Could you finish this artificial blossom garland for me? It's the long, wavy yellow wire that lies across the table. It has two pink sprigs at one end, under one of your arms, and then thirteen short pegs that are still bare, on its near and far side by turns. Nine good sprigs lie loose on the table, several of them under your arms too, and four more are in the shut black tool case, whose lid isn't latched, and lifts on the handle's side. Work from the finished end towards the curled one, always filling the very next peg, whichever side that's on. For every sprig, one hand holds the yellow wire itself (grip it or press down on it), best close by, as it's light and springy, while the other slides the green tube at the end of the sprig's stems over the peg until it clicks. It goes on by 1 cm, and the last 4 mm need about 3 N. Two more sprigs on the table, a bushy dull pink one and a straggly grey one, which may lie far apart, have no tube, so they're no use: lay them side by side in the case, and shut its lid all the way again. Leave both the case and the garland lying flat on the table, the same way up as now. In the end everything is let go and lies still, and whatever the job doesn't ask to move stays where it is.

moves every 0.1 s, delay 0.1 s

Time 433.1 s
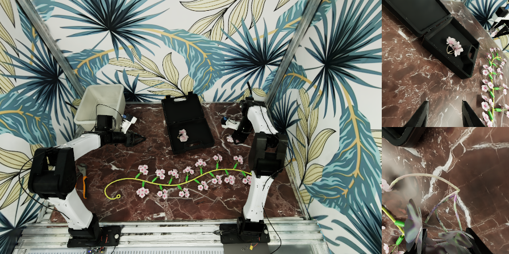C553 R563702380492600502559503581048 L449693383579549536560445442044

R465495520504523501500 L515487548498483490505
R463500520503524501500 L514486550498482490505
R467503518502522501500 L512486548499483491500
R465504519502523501500 L513486549499482490500
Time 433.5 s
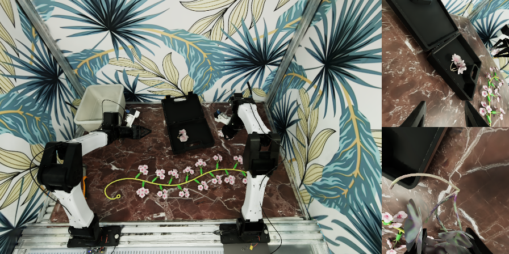C553 R553700384491599505571503570048 L453693392578546542562437454048

R465502520503525500500 L513487551498481490500
R469501519503523500500 L511487548499483491500
R467500519503523499500 L509489551499482490506
R467501520503524499500 L508491553499481489506
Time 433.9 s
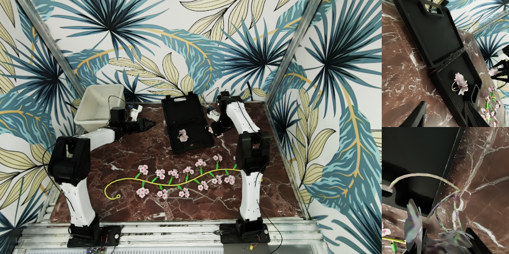C553 R540700388491599507583503556048 L457694403575543550562429468050

R471501518503523499500 L507492551500482490500
R476503514502520499500 L506495552499483490500
R482504511501517499500 L505495553499483490500
R486504511502515498500 L503494554499483490500
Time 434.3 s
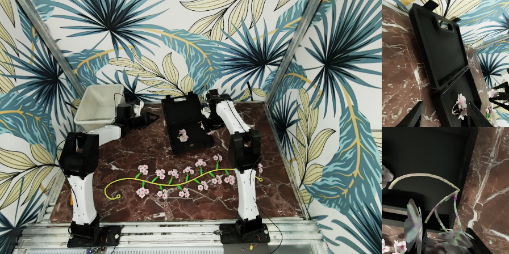C553 R529700392492599510592504539048 L459696418570541558559421484054

R486505511502514498500 L502496554499482490500
R485505510502513498500 L502498550499483490500
R485504510502511498500 L502498546499484491500
R489504509502510498500 L501498539500486492500
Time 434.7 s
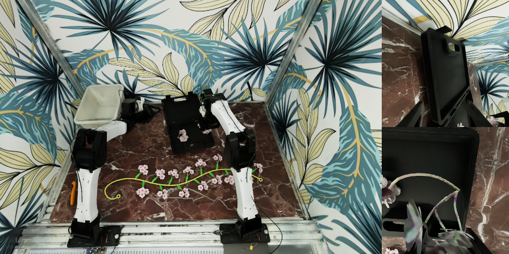C553 R524701394492599511595504530048 L459698430565539565555416496054

R489506509503510498500 L500501530501490494500
R489508509503510498500 L498503522502492496500
R489508510503509498500 L497505517503494498500
R489508511503508498500 L497504515504495499500
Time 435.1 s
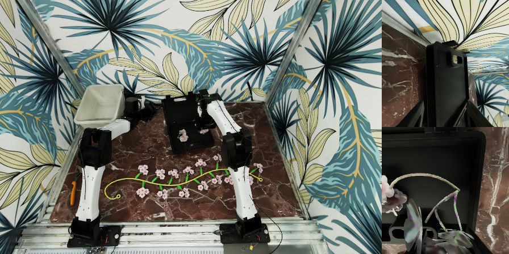C553 R521702394493599511597504523048 L459701437563538568550414503054

R491507511503507498500 L497501515505496499500
R492506510503507498500 L497499516506496499500
R493506509503506498500 L497498516506496499500
R492506508503506498500 L497499516506496499500
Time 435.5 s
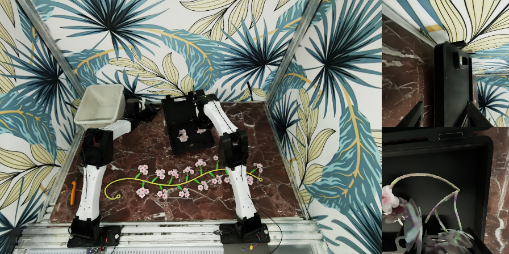C553 R517704396494599512598504518048 L459705438562539568550414505054

R494505507503505498500 L497497514506496499500
R496504507503504498500 L498495512506497499500
R498503507503503498500 L498492511506497499500
R499502507503502498500 L498490511507497499500
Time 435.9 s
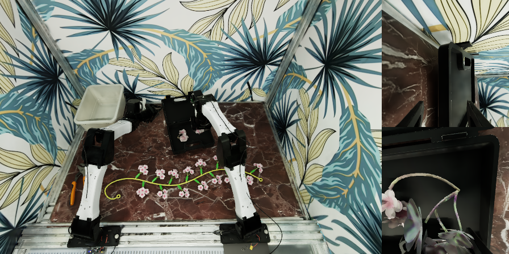C553 R516705396494599512599504515048 L459706439562540568550413505054

R500502507503502498500 L498491511507497499500
R500503506503502498500 L498491511506497499500
R499502506503501498500 L498492510506497499500
R498502505503501499500 L499493507505498499500
